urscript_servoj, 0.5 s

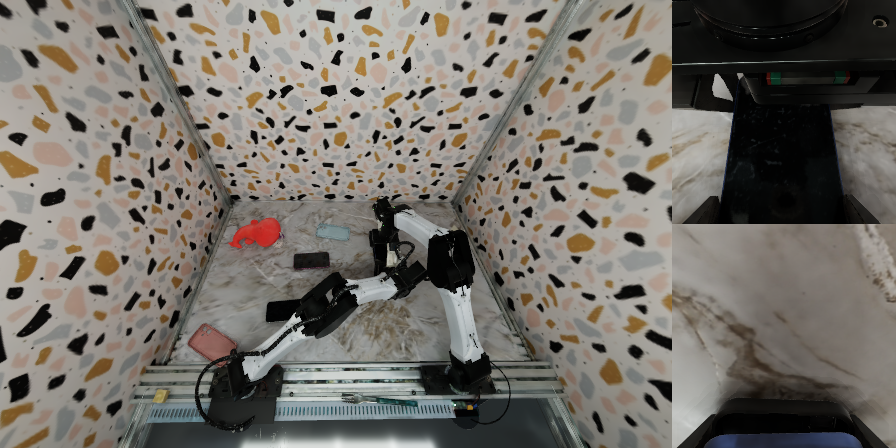R joints 19 137 113 -57 3 19, 473 -151 16, 16 0 -99, 0 -100 0, 74. L joints -63 148 115 -23 -50 -46, 383 -154 33, 84 3 -54, 2 -100 -3, 71. Camera -54 61 794, 64 -2 -77, -1 -100 1
servoj([0.3266, 2.3987, 1.9650, -0.9892, 0.0497, 0.3257]) # right
rq_move(53) # right
servoj([-1.0954, 2.5810, 2.0032, -0.4052, -0.8658, -0.8115]) # left
rq_move(62) # left

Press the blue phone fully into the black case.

servoj([0.3251, 2.3980, 1.9614, -0.9907, 0.0482, 0.3195]) # right
rq_move(102) # right
servoj([-1.0941, 2.5851, 2.0020, -0.3959, -0.8497, -0.8056]) # left
rq_move(102) # left
